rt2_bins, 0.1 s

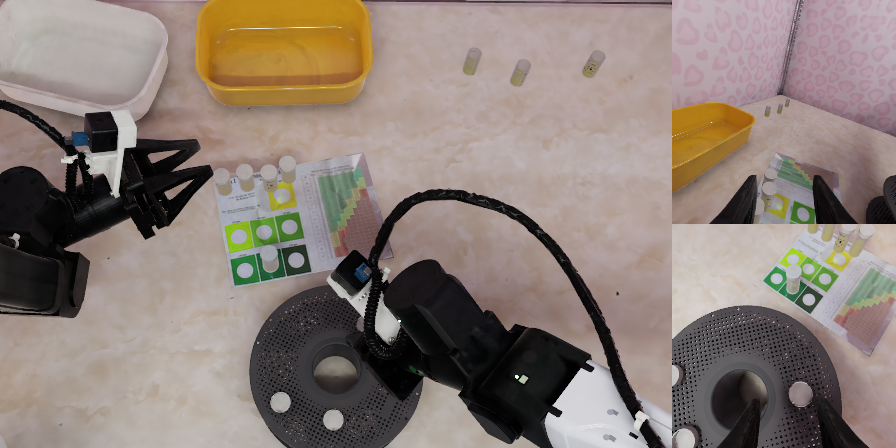R 213 -59 115, 38 48 -79, 76 -65 -3, 42. L 401 138 149, 45 -89 3, -87 -43 23, 42. Camera 20 -6 877, 38 -2 -92, -1 -100 2

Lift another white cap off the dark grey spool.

0 128 128 128 128 128 128 140 128 128 128 128 128 128 140
